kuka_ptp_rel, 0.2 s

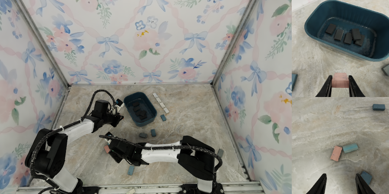R joints 70 107 65 -4 12 14, 202 136 88, 43 56 -71, 78 -63 -2, 49. L joints -18 96 54 -3 16 16, 395 121 100, 54 -49 -69, -66 -75 2, 24. Camera -113 -22 907, 63 -2 -78, -2 -100 0

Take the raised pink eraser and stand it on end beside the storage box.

R: PTP_REL {A1 2.05, A2 5.96, A3 8.85, A4 -7.54, A5 2.65, A6 6.56}
L: PTP_REL {A1 -0.58, A2 3.73, A3 4.59, A4 -3.57, A5 -4.85, A6 -4.49}
L: GRIP(10.0)
